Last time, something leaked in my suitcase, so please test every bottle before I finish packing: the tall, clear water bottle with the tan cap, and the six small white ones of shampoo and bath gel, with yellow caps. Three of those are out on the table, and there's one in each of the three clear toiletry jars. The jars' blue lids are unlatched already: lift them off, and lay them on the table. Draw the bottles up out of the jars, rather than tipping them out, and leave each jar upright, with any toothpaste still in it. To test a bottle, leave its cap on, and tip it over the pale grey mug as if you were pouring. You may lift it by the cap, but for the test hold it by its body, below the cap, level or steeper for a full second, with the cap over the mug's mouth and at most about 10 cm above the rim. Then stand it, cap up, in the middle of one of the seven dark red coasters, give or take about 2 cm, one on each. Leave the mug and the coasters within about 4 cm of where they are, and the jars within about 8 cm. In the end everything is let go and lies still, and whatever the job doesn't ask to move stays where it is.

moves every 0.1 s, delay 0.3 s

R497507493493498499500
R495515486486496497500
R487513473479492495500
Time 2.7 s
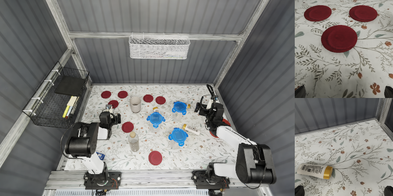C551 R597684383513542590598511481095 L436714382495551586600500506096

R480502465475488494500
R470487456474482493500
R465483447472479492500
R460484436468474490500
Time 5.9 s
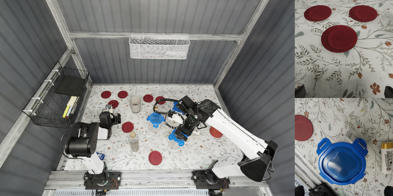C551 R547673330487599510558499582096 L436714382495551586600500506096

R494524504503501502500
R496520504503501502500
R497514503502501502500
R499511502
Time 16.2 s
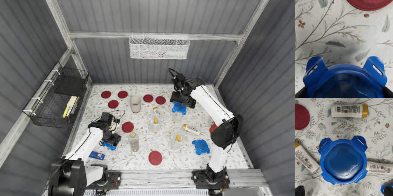C551 R554672377513594530593499464095 L444713331503599515594503465086

L502508506501499497508
L502504507501499497500
L501503506501499498514
L501503505500499498507
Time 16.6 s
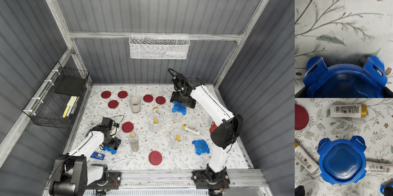C551 R554672377514594530593498464095 L444720329503599514595502468086

L501502505500499498507
L501502504
L501496498497498498500
L501490492495498498500
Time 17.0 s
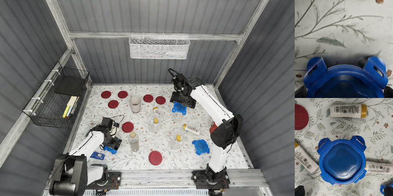C551 R554672377514594530593498464095 L444721329503599515595502468094

L502470493493495498500
L503452497493491497500
L511432510495487496494
L518424515495485495494
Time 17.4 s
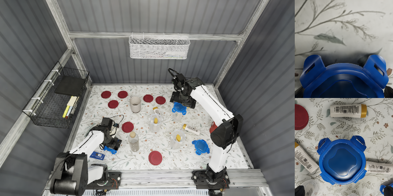C551 R554672377514594530593498464095 L444720328504599511595499469095

L532425518494487495483
L544432518492489496486
L556443517493491496480
L562449517494491497486
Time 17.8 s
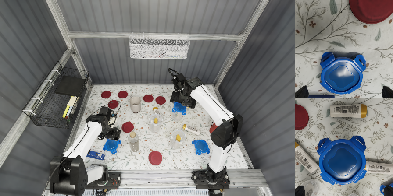C551 R554672377514594530593498464095 L447699336507599513598496481087

L569457517497490497479
L574462518499490497486
L579474517501490496483
L582483518503489495489
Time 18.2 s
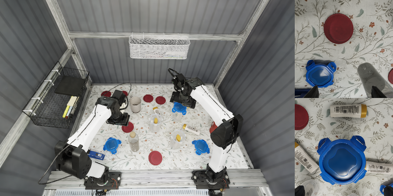C551 R554672377514594530593498464095 L470678348512598513598489485058

L575498516504490495491
L569508515505491495500
L546514509504493498500
L531513506504496499500
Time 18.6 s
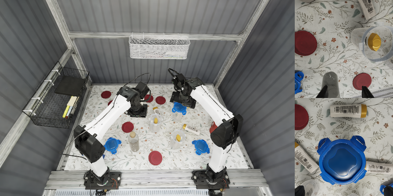C551 R554672377514594530593498464095 L495672353518597515598483488041

L515505505504497500500
L507501505504498500500
L502501504503499502500
L501502503502500502500
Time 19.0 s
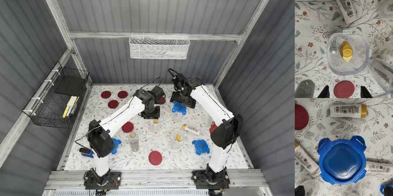C551 R554672377514594530593498464095 L510677353520597516598481492038

L501502502502500502500
L501502502
L501502501
L501502501
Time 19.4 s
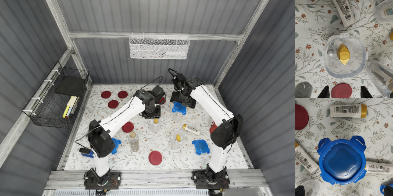C551 R554672377514594530593498464095 L511676354521596518598480494038

L500502501
L500502501
hold
hold
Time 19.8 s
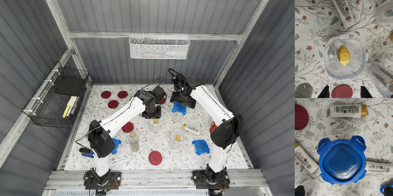C551 R554672377514594530593498464095 L511677354520596519598481493038

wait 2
R498503505501497501500
R496506510503495502500
R496515515503493502500
R498525518503493502500
R502531515502494501500
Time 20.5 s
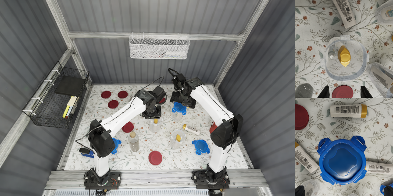C551 R554672377513594531593498464095 L511677355519596519598481493038

R505532514501496501500
R506527512
R505522510501499501500
R505517507
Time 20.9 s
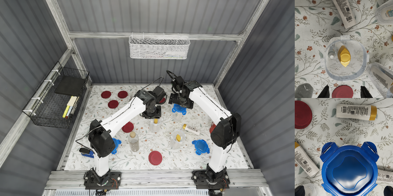C551 R553680380511594531596499470095 L511677355519596519598481493038

R505514504499500500500
R505511503
R504509502
R504509502
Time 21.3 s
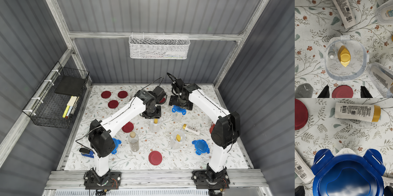C551 R554686381510594532596499472095 L511677355519596519598481493038

R504509502
R504509502
R504509502
R503508501
R502508500
R501506499499500499485
R500504499499500499486
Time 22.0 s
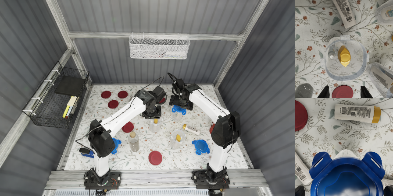C551 R555686382510594532596499471095 L511677355519596519598481493038

R500502500500500500492
R500501500500500500494
R502497496498500499494 L498503498497499503500
R504492492496500498494 L497506496493499506500
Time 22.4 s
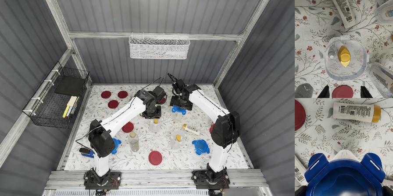C551 R555688382510594531596499471087 L511677355519596519598481493038

R508478491495501498504 L500512499490498509500
R512463492495502499500 L503517502487497511500
R526455502498505501500 L505524505487497511500
R540454508500509502500 L506529505488497511500
R559472515501513501500 L502531501490498509500
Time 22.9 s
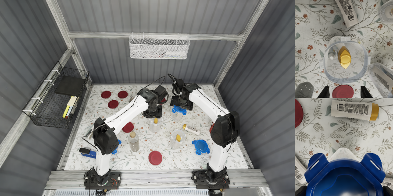C551 R556686382511595529596497471087 L512679356515598515599485495038

R569488520501516501500 L500529499492498507500
R573507523501516501500 L497525496493499506500
R572515527503516501500 L497522496494499506500
R567523529506515501500 L496519495494499505500
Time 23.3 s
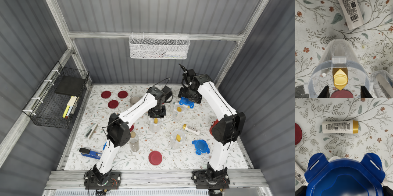C551 R570674387513594530592501460087 L516689360506600505600494498038

R564530530506514500500 L496516495495499505500
R561539530506512499500 L496510495496500503500
R560543532507511499500 L496506495497500503500
R555549528507509498500 L496505495497500503500
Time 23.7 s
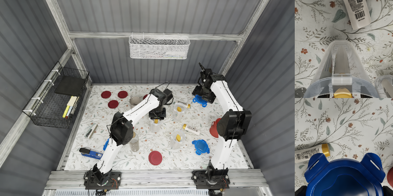C551 R596681394519595527581501441087 L516695360502600501600498499038

R550551527507508498500 L496505495497500503500
R536551520505505498500 L496504495497500503500
R525549514503504499500 L496504496497500502500
R512537507501502499500 L497503496498500502492
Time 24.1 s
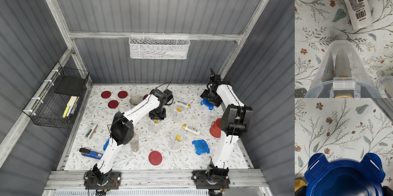C551 R616698399523594524572500430087 L516696360502600501600498499038

R505527504501501499500 L498503497498500501492
R501514504501500499500 L498502498499500501484
R500507502 L499501498499500501487
R500502503501500500507 L499500499499500501489
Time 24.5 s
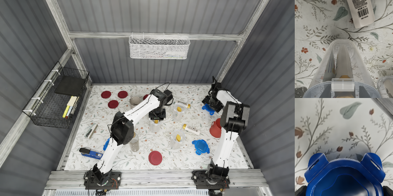C551 R624716400524595521568498427087 L515697359500600499600500499033

L499500499499500500490
R500500500500500500514 L498495497499500500490
R500500500500500500506 L496490496499500500491
R500500500500500500506 L495475495502500499490
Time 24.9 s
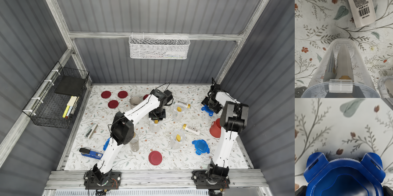C551 R624719401524595521568499427087 L515697359500600499600500499025

L494461495504500497490
R499495497498499500500 L496443496510500491490
R498490493496498501500 L495428496515500486490
R493474490495494501500 L492415492518500483490
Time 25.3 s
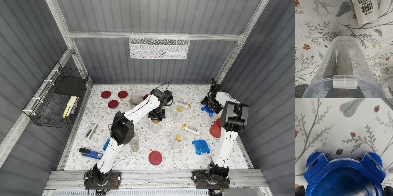C551 R624719401524595521568499427094 L514696358498600497600502499024

R488457489495491501500 L489411489520500481490
R476437488497483501493 L486422491518501483490
R465421485499477501493 L483437495515502486490
R449413480501470501483 L482456506511501489490
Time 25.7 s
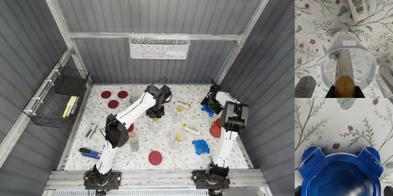C551 R623719398523596517570496429095 L512680356507600506600493499024

R437414477502465501487 L480469513508501492490
R430425471501462501482 L481478517507500495490
R429436466499461501488 L485479515507499495490
R428445464498459500481 L492479509507501495490
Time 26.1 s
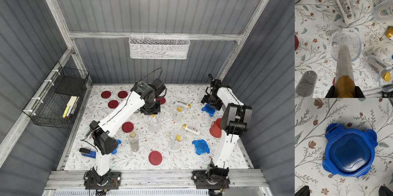C551 R614702394518597518584495445079 L508664353519597517598482496024

R428449462498458500487 L496479506507501495490
R425453465500456500483 L498479505507501495490
R424454468503455501489 L499479505507501495490
R429464474505458502489 L499479505507500495490
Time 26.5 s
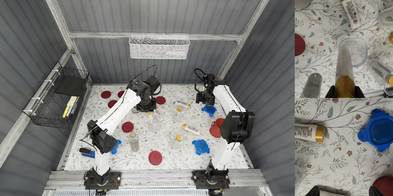C551 R591685387509597524598495483055 L503664357518597517598482498024

R435474479505461502495 L499479505507500495490
R454485485504473502500 L498482505507500496490
R469492489503482502500 L498485503506500496490
R485492493503491502500 L500488502505500497490
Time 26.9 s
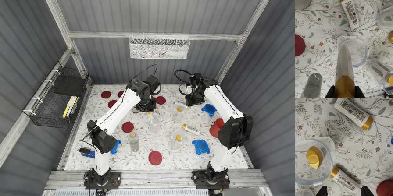C551 R567678379498597525596495527038 L503663357519597517598481497024

R492491495503495502500 L501494502503500498490
R495489496503497502500 L502501502
R495487497503498503500 L502504502
R495487497503498503500 L502504502
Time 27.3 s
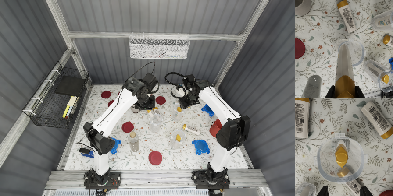C551 R559678376494597524589495544037 L503658357523595522597478496024

R495487497503498503500 L501505501
R496488497503499502500 L501505501
R496489497503499502500 L501504501
R498492498 L501505500
